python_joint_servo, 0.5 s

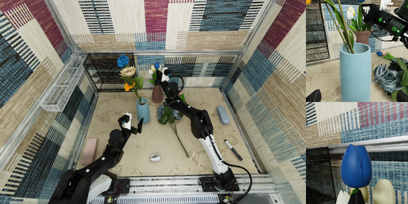R joints 28 147 125 47 0 4, 633 27 307, 81 42 41, 49 -87 -8, 2. L joints -20 64 15 49 3 0, 329 172 202, 92 -39 -1, -39 -92 0, 90. Camera -85 59 870, 62 0 -78, -2 -100 -2
right.servo_j([0.484, 2.569, 2.181, 0.824, 0.002, 0.077])
right.gripper.move(0.002)
left.servo_j([-0.355, 1.122, 0.264, 0.858, 0.046, 0.008])
left.gripper.move(0.090)

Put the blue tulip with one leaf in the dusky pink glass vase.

right.servo_j([0.483, 2.585, 2.134, 0.905, 0.012, 0.092])
right.gripper.move(0.000)
left.gripper.move(0.091)
